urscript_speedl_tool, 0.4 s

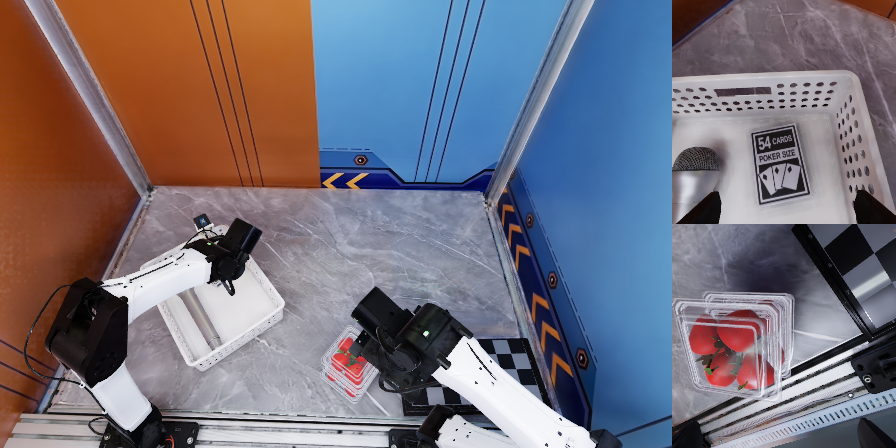R 80 731 245, -15 98 14, 78 21 -59, 93. L -316 790 549, -46 65 60, 81 2 59, 80. Camera 920, -1 77 64, 100 1 0

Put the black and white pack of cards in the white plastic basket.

speedl(in_tool([0.000, 0.000, 0.000, 0.00, 0.00, 0.00]), a=5) # right
rq_move(0) # right
speedl(in_tool([-0.003, 0.000, 0.003, 0.00, 0.00, 0.01]), a=5) # left
rq_move(39) # left
